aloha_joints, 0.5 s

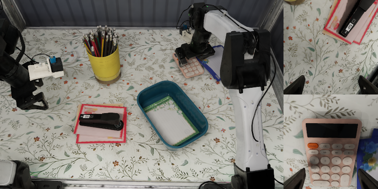R joints 8 141 122 -62 -2 -13, 508 -218 36, 15 6 -99, 38 -92 0, 88. L joints 3 80 68 -72 14 68, 251 278 159, 10 -23 -97, -91 -42 0, 88. Camera -129 -41 704, 57 3 -82, 2 -100 -2
[0.048, 1.393, 1.180, -1.259, 0.237, 1.178, 0.99, 0.148, 2.458, 2.136, -1.082, -0.035, -0.233, 0.99]

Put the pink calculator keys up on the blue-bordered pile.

[0.048, 1.393, 1.180, -1.259, 0.237, 1.178, 1.00, 0.149, 2.466, 2.073, -1.019, -0.032, -0.224, 1.00]
